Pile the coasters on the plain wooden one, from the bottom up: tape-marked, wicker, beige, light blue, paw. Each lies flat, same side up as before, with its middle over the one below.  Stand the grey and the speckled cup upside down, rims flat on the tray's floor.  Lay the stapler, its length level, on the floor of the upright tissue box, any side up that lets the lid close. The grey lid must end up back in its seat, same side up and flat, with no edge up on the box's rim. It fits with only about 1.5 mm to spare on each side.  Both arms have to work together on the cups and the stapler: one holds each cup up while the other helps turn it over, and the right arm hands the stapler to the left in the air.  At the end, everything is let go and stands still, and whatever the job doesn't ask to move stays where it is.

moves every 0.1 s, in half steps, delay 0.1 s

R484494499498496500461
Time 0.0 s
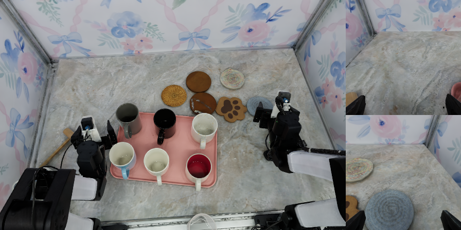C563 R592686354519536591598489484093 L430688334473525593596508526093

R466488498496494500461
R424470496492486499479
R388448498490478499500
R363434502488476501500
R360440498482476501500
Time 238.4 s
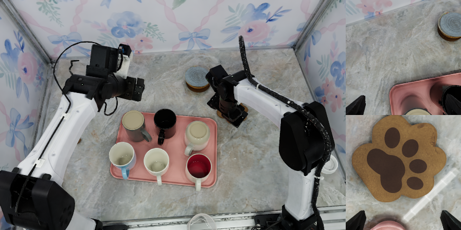C563 R551702350513598513572499430092 L465656356517577562596500473093

R494536500
R496528500
R496522500
R496514500
R496512500
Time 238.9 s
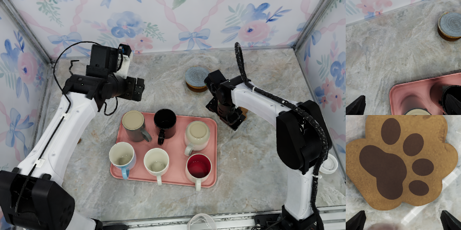C563 R550706350513598514572500430092 L465656356517577562596500473093

R496514498
R498516496
R498518494
R498520494
R498520494
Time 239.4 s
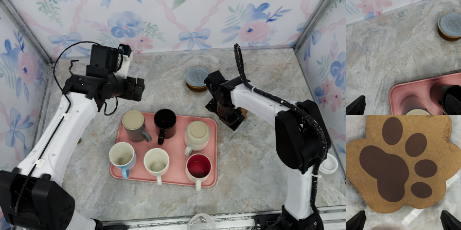C563 R550707350513598514571501430092 L465656356517577562596500473093

R498520496
R498518496
R498514496
R498512496
R498510494
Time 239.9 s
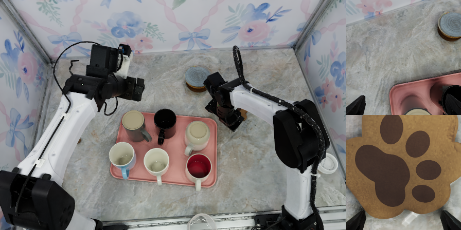C563 R550709350513598514571501430092 L465656356517577562596500473093

R498510494
R498510494
R498508494
R498508496
R500506496
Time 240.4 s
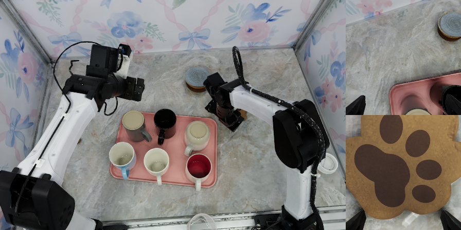C563 R550709350513598515571501430092 L465656356517577562596500473093

R500506496
R498506496
R500506496
R500506496
R500504498
R500500498
R502500500
R504498502
R506498504
R508498507
R506498506
R505498508
R505498508
R505498508
R505498508
R505498508
R506498506
R502498504
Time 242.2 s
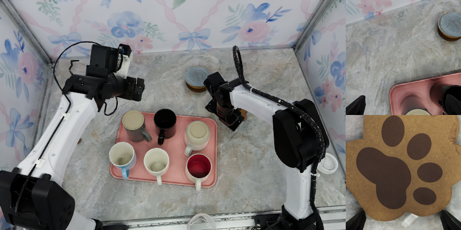C563 R551709351513598515571501430093 L465656356517577562596500473093

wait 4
R498498498
R500498498
R502498498
R504498498
R506498500
R510498503
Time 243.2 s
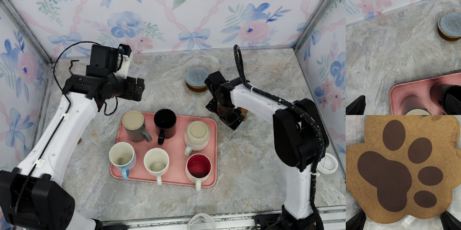C563 R551709351513598514572501430093 L465656356517577562596500473093

R514498507
R515498509
R519498511
R515498513
R511498511
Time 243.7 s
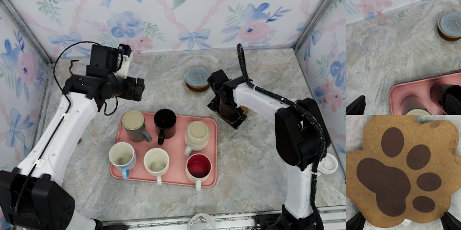C563 R553709352512598514571501430093 L465656356517577562596500473093

R507498511
R506498506
R504498506
R504498504
R504498504
R504500504
R504498504
R504498502
R504500502
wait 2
R502500500500500498495
R502500500500500498495
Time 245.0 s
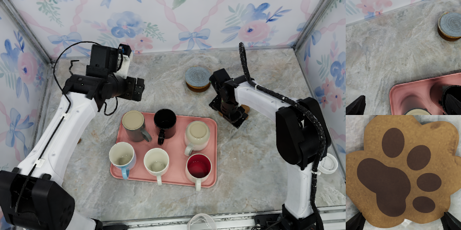C563 R554709353512598514572501430092 L465656356517577562596500473093

R500500500500500498495
R500500500500500500508
hold
hold
hold
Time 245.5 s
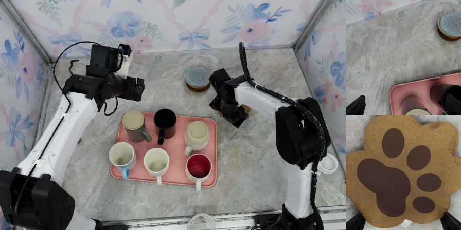C563 R554709354513598514572501430092 L465656356517577562596500473093

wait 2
R498496498500500500490
R498492498
R498484500
R498472502500498500490
R496456504502490500490
R493444508506484500490
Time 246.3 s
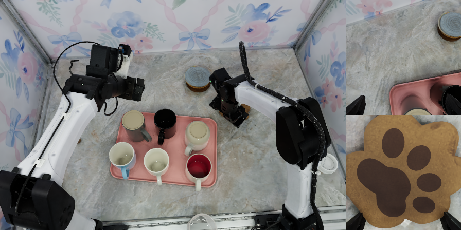C563 R554708354513598514572500431091 L465656356517577562596500473093

R487430511508472499490
R481414517514462499490
R467398534520450499490
R457392541522444500490
R444396550524438500490
